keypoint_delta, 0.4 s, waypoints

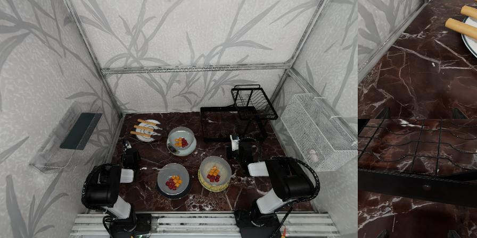R 281 853 516, -16 52 84, 99 3 17, 51. L -343 843 487, -43 44 79, 89 8 44, 53. Camera 904, -3 75 66, 100 4 0

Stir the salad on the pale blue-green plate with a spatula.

R425434499506546463486581423 L513467547514564455536590438
